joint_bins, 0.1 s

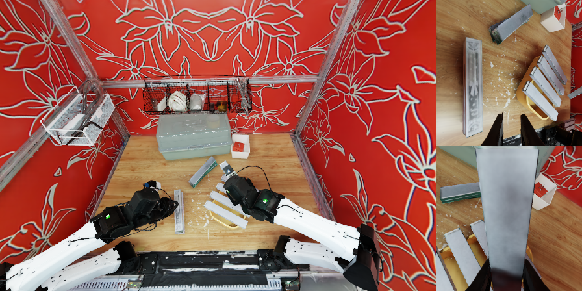R joints 54 59 48 -37 33 8, 240 -130 203, 78 13 -61, 39 -87 30, 32. L joints -51 43 39 -41 -7 -65, 171 125 173, 53 -46 -72, 11 -80 59, 17. Camera -134 -63 859, 67 0 -74, -3 -100 -3

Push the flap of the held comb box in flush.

125 126 119 149 122 109 71 133 126 127 133 136 127 41
